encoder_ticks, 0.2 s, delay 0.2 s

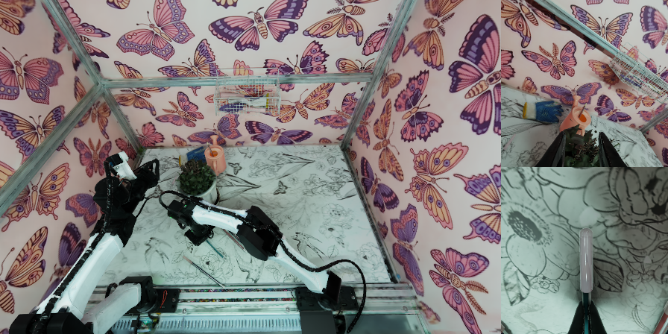R joints 65 146 129 -72 2 18, 217 139 15, 1 1 -100, 73 -69 0, 6. L joints 1 55 38 15 12 -31, 362 280 318, 98 -18 -4, -13 -83 54, 32. Camera -119 -64 864, 64 1 -77, -1 -100 -2
2785,3710,3512,1234,2069,2251,6,2064,2678,2480,2220,2179,1696,32

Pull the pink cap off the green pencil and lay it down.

2784,3371,3078,1529,2060,2260,0,2045,2671,2468,2226,2183,1696,32
